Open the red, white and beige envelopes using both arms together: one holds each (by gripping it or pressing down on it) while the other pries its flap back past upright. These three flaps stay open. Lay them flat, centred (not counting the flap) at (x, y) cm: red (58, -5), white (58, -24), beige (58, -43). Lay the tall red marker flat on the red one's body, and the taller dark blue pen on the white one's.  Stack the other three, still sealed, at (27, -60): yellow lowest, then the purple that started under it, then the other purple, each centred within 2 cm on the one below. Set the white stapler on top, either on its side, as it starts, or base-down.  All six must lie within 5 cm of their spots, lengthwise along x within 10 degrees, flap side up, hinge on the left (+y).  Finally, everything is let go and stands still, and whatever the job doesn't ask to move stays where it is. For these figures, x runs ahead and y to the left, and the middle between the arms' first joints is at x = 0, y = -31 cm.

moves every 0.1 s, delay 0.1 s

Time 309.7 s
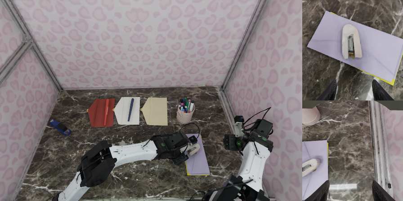C551 R595699337502587549600500497071 L539720336551583521541497409058

L493478498502499496500
L496478500502499496500
L499477501502499496500
L498478501502499497500
L498479501502499497500
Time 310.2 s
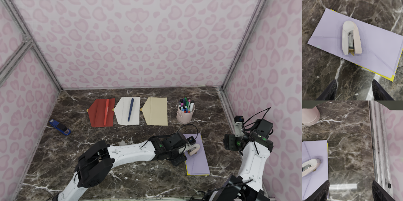C551 R595699337502587549600500497071 L538720335551583521541497409058

L498479501502499497500
L498481501502499497500
L498488500
L498498499
L498506499
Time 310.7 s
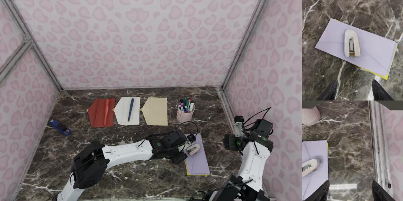C551 R595699337502587549600500497071 L538713335555581522541498409058

L499507500
L500504500
L500503500
L500503500
L500504500
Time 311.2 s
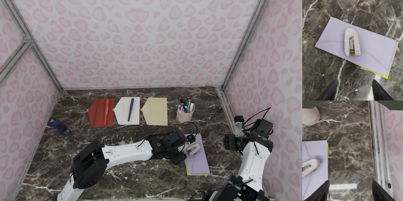C551 R595699337502587549600500497071 L537714335554581522541498409058

L500503500
L500503500
L500503500
L500503500
L500503500
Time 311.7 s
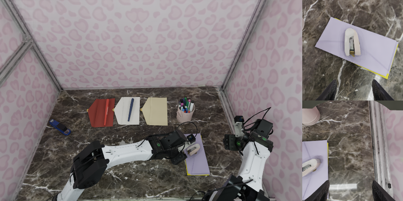C551 R595699337502587549600500497071 L537714335554581522541498409058

L500503500
L500503500
L500503500
L500503500
L500503500
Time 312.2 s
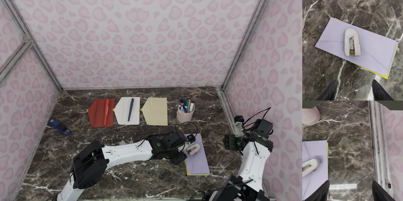C551 R595699337502587549600500497071 L537714335554581523541498409058

L500503500
L500503500
L500503500
done
